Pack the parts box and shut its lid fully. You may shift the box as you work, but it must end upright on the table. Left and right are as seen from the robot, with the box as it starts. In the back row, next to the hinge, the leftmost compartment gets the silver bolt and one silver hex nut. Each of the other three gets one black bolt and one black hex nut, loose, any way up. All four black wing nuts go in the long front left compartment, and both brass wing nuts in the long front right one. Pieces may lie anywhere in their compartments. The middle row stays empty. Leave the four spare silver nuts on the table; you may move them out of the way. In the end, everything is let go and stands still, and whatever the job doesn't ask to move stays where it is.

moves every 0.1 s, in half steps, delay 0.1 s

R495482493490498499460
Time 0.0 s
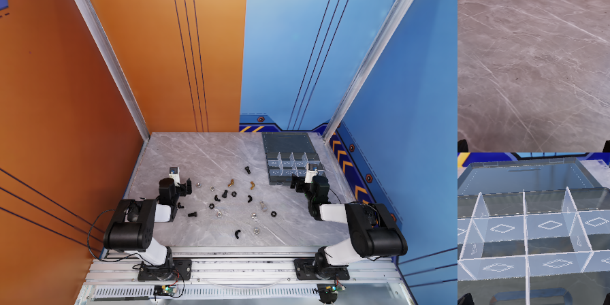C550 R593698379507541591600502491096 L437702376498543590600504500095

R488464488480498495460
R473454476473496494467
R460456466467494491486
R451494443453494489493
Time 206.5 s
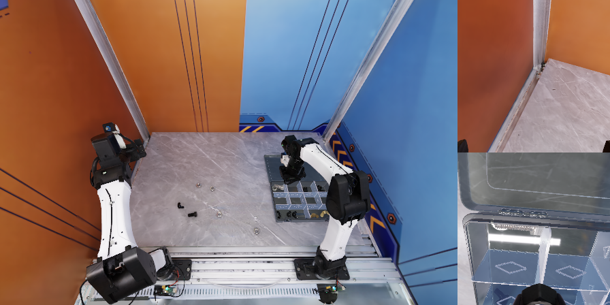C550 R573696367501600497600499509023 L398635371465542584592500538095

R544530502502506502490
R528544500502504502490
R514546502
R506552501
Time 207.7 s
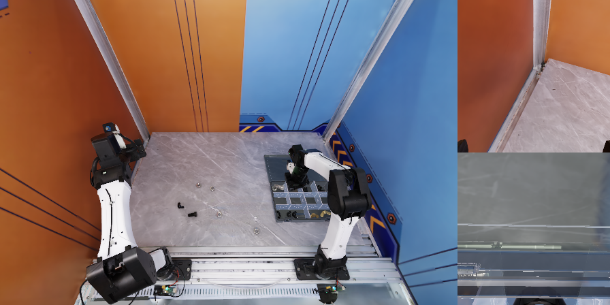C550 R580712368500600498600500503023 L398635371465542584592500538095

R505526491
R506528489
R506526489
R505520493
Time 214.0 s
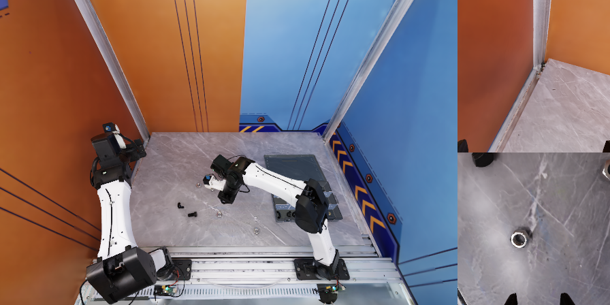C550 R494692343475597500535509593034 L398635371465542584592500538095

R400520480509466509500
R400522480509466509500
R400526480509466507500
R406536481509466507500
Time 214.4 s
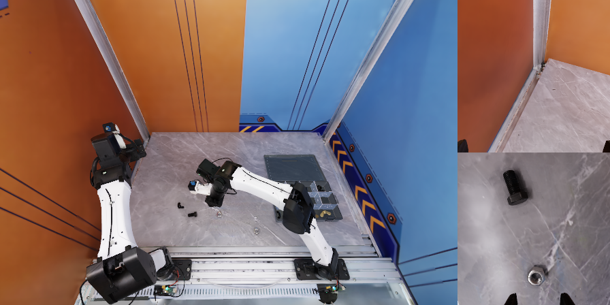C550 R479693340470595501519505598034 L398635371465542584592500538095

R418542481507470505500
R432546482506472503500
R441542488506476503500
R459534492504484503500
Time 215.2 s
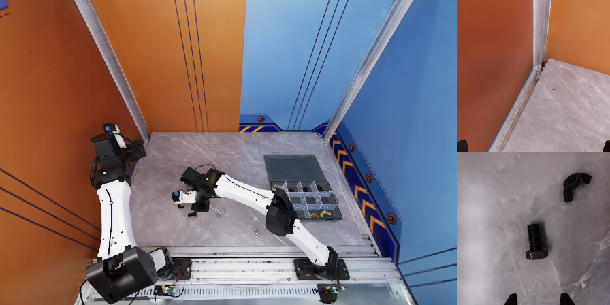C550 R464699336466594500498499600034 L398635371465542584592500538095

R470540498504488503500
R470540498504490503500
R470540496504490503500
R470536496503490505500
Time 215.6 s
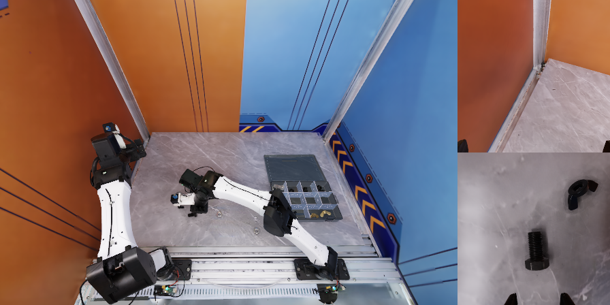C550 R463702336465594500494498600034 L398635371465542584592500538095

R474530496501492504500
R478528497502494502500
R482530498
R484530496
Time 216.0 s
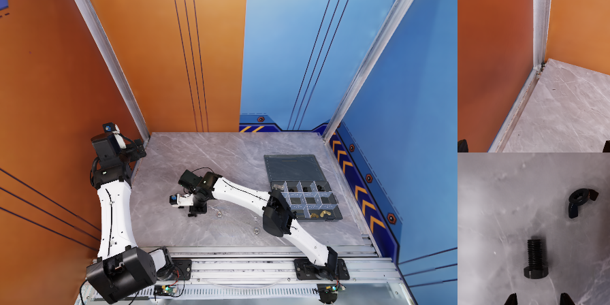C550 R461702336464593501492496600034 L398635371465542584592500538095

R484530496
R484528496
R486524496
R488512498
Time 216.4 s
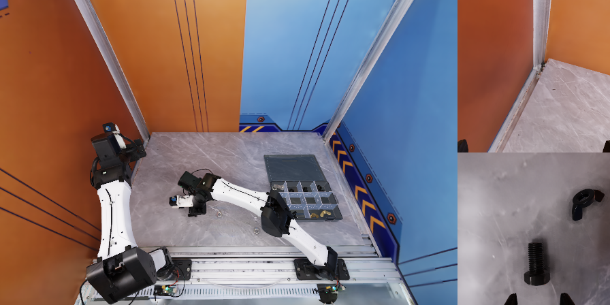C550 R460705336465594500491496600034 L398635371465542584592500538095

R492498501
R494490503
R498494502
R502496500
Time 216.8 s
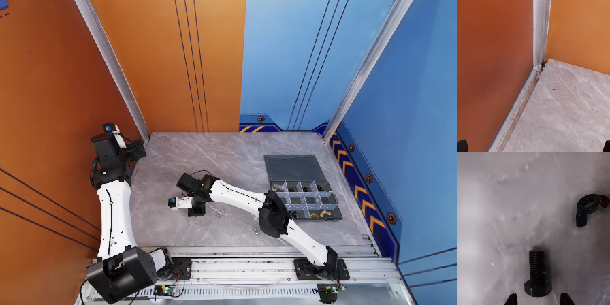C550 R459706336464593500490496599034 L398635371465542584592500538095

hold
hold
hold
R504498501
hold
R504498501
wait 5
R500496498
R500496498
R498502500
R496506499500498500500
R494512501500496500500
R492518501
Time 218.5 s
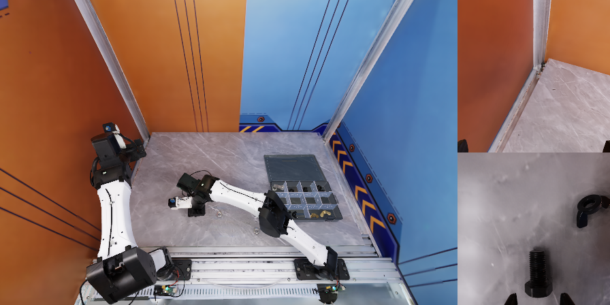C550 R459706336464593500490496599034 L398635371465542584592500538095

R490522501500494500500
R488528500500494500500
R486534502500494500500
R486534502
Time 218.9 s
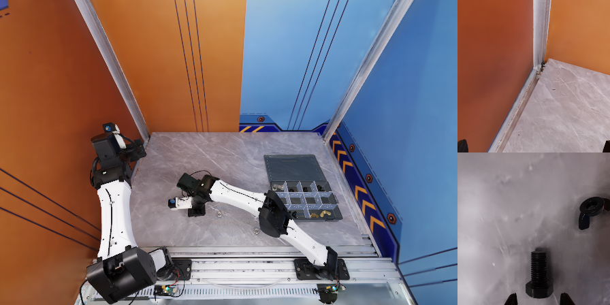C550 R459707335464593499487496599034 L398635371465542584592500538095

R486540502
R483538504
R481540503
R482542501
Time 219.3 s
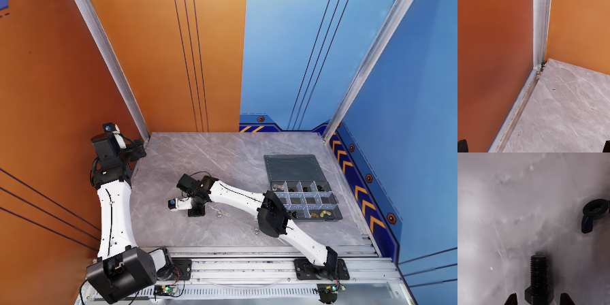C550 R458709336464593499486496599034 L398635371465542584592500538095

R482542501
R480540501
R478538499
R478538499
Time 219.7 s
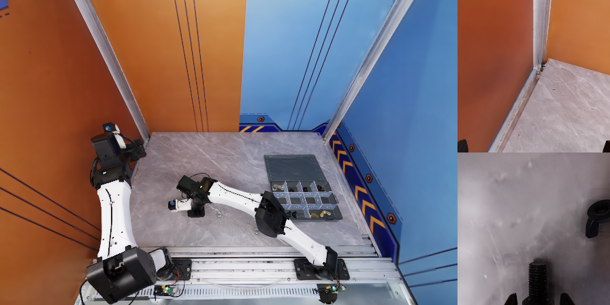C550 R457712336464593499486496599034 L398635371465542584592500538095

R480538497
R480534497
R482530498
R484526498
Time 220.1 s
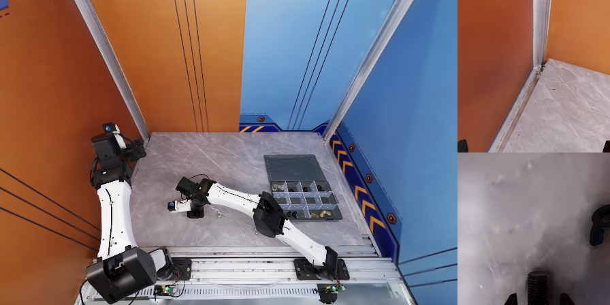C550 R456714336464593499486496599034 L398635371465542584592500538095

R486524498
R486522498
R488524498
R490522497
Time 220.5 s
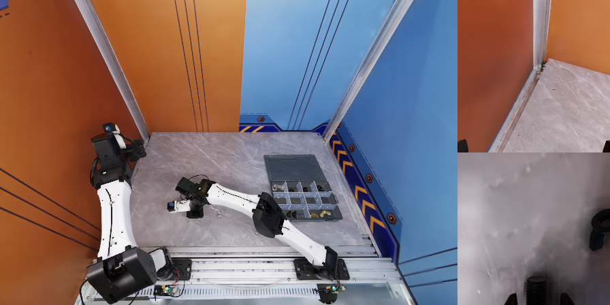C550 R455715336464593499486496599034 L398635371465542584592500538095

R496514497
R498504500
R500500500
hold
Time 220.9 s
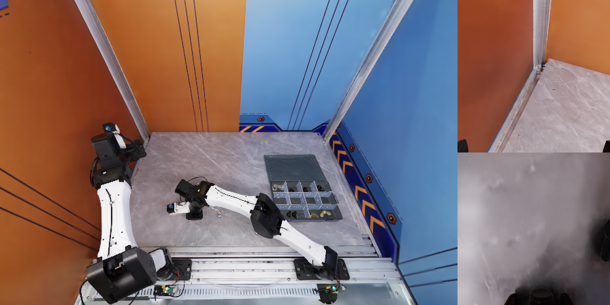C550 R455718335464593498485496599034 L398635371465542584592500538095

hold
R505502497
R506504497499500496466
R506502497499500496466
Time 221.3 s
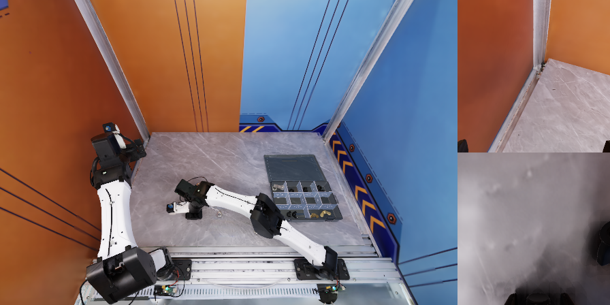C550 R454718336463593499485495599024 L398635371465542584592500538095

R506502497498500498486
R506500499498500498485
R506500499498500498485
R506502499
R506500499
R506500499
R506500499
R504500499
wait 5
R524458501499500496490
R546414502499502492490
R576384508499502490490
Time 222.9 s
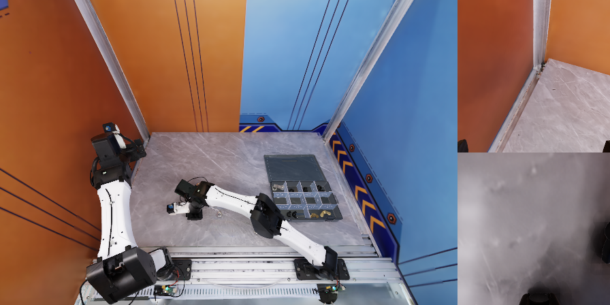C550 R456718334466594497485498599015 L398635371465542584592500538095

R588354522505504495490
R560370531509502505490
R558396536509502505490
R558432532510500503490
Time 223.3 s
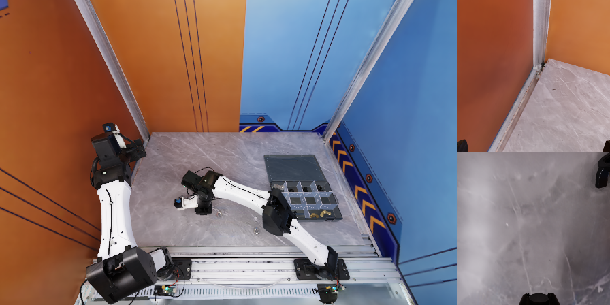C550 R469703335473596495487502599015 L398635371465542584592500538095

R571456530506500499490
R552458529508498501490
R549450537511498506490
R551450539513498508490
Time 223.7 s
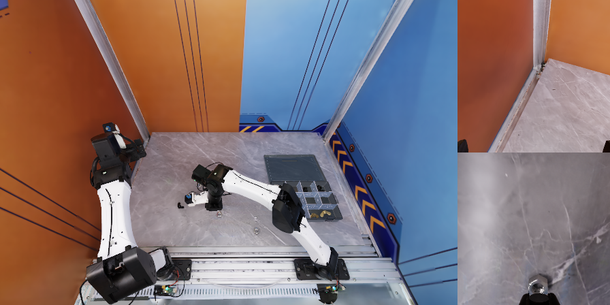C550 R481700337479597492489505599015 L398635371465542584592500538095

R567456540513498506490
R549456541515498508490
R548460545515498508490
R550464545517498508490
